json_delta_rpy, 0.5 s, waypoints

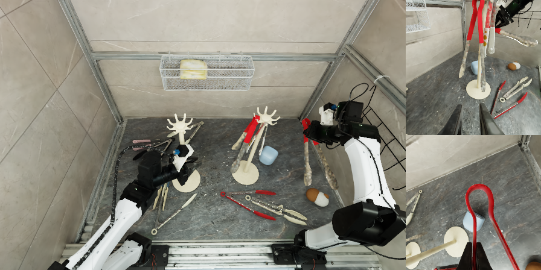R 388 -356 293, 66 13 -74, -18 -93 -33, 6. L 260 94 279, 51 -83 -20, -85 -52 0, 21. Camera -115 85 886, 64 -2 -77, -1 -100 1

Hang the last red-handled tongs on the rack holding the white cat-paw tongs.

{"right": {"position": {"x": -80.5, "y": 92.6, "z": 127.1}, "rotation": {"roll": 0.3, "pitch": -25.7, "yaw": 33.1}, "grip": 0.00}, "left": {"position": {"x": 54.6, "y": 128.3, "z": -87.0}, "rotation": {"roll": 23.4, "pitch": 12.2, "yaw": 5.5}, "grip": 0.23}}
